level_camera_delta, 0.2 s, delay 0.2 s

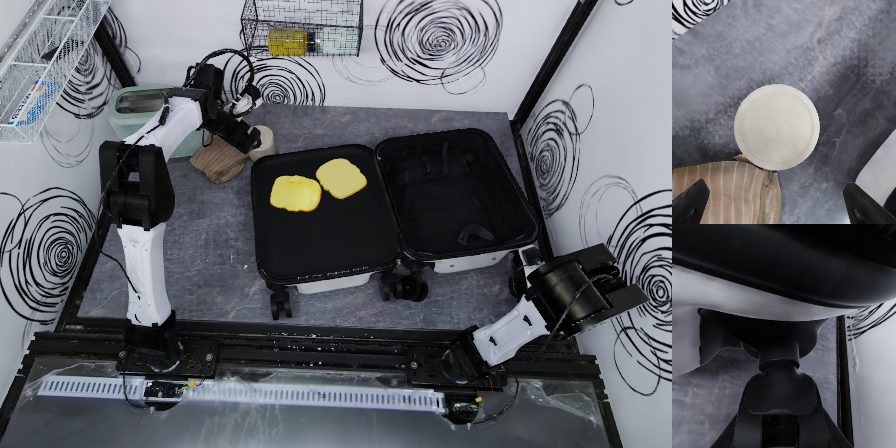R 462 858 393, -1 45 89, 91 -36 19, 42. L -227 777 729, 30 85 44, 78 5 -63, 91. Camera 894, 1 86 51, 100 -2 0

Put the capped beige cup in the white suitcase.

R494502499500499502494 L499519506495498497501
